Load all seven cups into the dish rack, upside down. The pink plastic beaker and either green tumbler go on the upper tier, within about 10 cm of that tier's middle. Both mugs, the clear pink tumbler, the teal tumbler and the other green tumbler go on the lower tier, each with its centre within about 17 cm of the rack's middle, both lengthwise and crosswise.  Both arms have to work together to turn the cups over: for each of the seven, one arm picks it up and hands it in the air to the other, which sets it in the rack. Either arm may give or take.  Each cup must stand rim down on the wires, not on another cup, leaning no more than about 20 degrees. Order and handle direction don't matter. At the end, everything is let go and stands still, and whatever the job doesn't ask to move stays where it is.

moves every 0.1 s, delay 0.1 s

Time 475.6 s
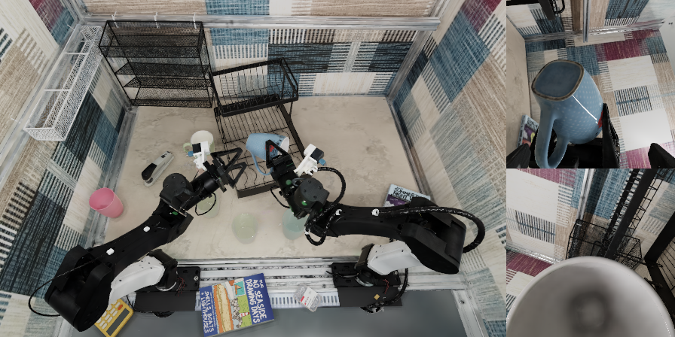C559 R508661362463488592525594522080 L488658353580484558492402484093

R505468491506503510490 L503492505499497495500
R506470494506503509490 L501492505500497496500
R507471496506502509490 L499493503500497497500
R508473498506502508490 L498494502501498497500
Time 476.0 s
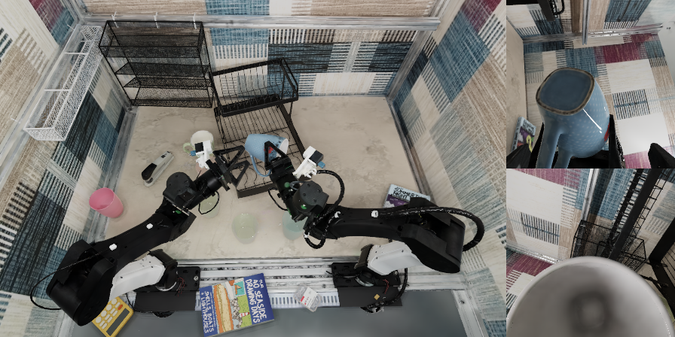C559 R507659360464487592524594523080 L489658354578483560490402485093

R508474498505502508490 L498495501501498498500
R508474498505502508490 L498495501
R507475498505501508490 L498496501
R506476498505501507490 L499496501
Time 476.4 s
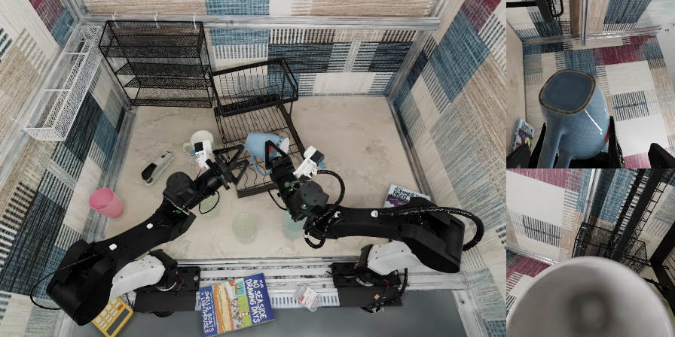C559 R507658360466485593523594524080 L489657355578482560490402485093

R506481498504500506490 L499497500
R505486498502500504490 L500498500
R504492498
R501497499
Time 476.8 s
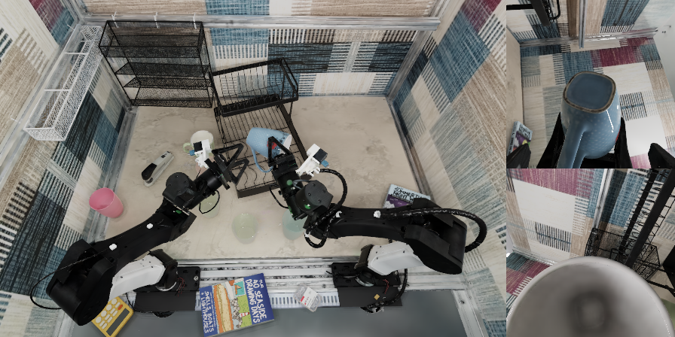C559 R509653360467480592518595527080 L489656355577481561489402484093

R499503500
R498505501
R498504501
R498504501
R498504501
R498504501
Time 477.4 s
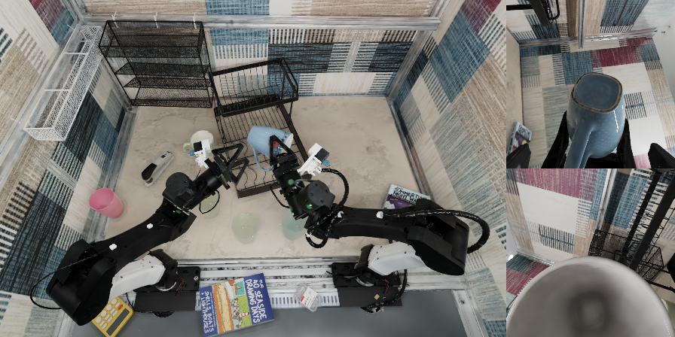C559 R509652360468479592517595528080 L489656355577481561488402484093

R498504501
R499503500
R499502500
hold
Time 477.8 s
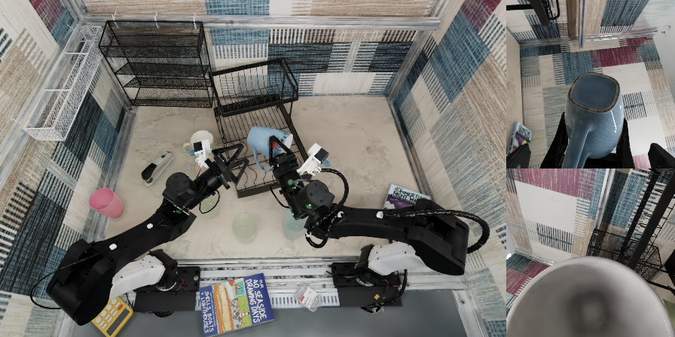C559 R509652360467480592518595527080 L489656355577481561488402484093

hold
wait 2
L509495509500502501500
L518491519500504502500
L526489525500505503500
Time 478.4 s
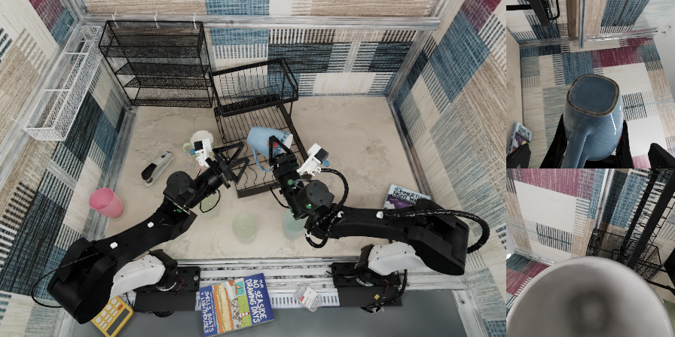C559 R509653360467480592518595527080 L491655358577481561489402484093

L529491524500505503500
L526496518500503502500
L523500514500502502500
L516502509
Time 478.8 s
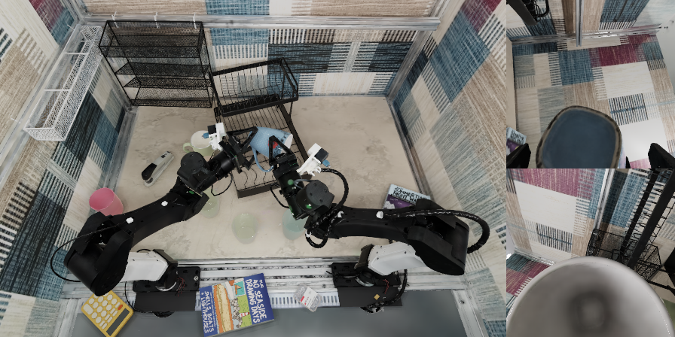C559 R509653360467480592518595527080 L499651365580482558488402485093

L509500508
L504499505
L502500503
L501502502501499502460
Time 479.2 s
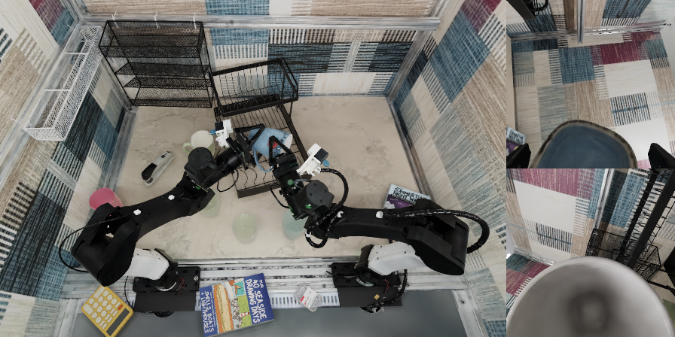C559 R509653360467480592518595527080 L503651366581482557489402485093

L501502501501499502460
L500502502501499502460
L500501501501499501460
L500501501501499501460
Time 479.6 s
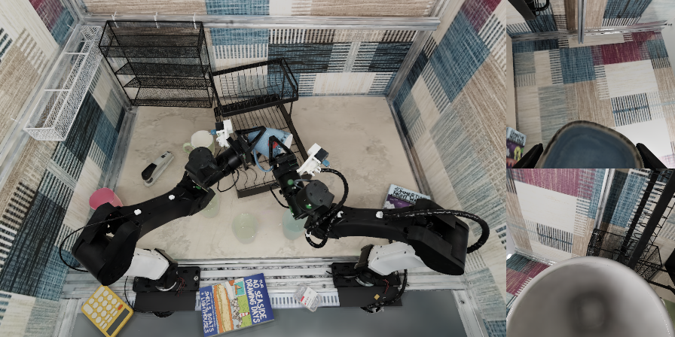C559 R509652360467480592517595527080 L503651366581483557489402485071

L500501501501499501460
R500501500500500500514
R500501500500500500514
R500501500500500500513
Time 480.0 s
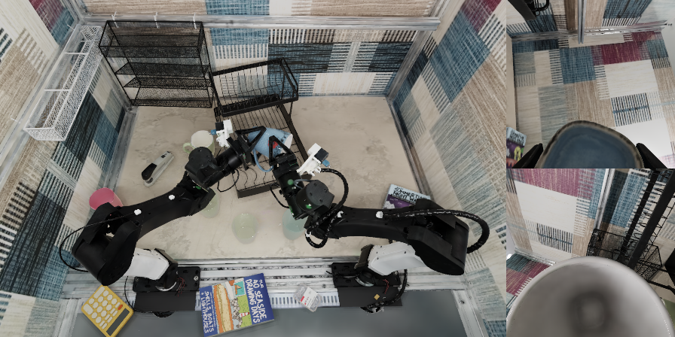C559 R509652360467479592517595527086 L503652367581483557490402485071

R499503500 L499498500
R499503500 L499497500
R500502500 L499497500
R504506486 L498497503
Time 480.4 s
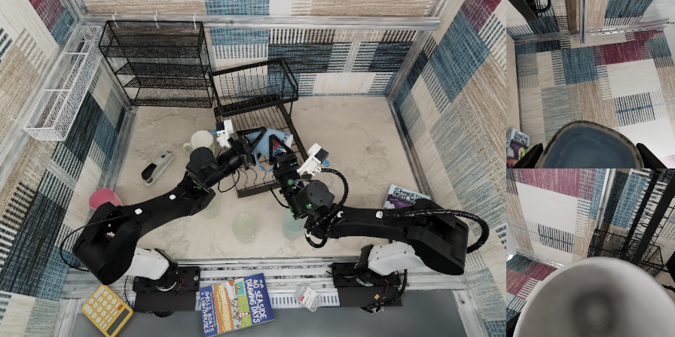C559 R509652360467479592517595527093 L503652367580484557491402484071

R508510472 L497496506
R513513460 L496495509
R520513458 L496493510
R523514465499501492500 L494490513504502504490
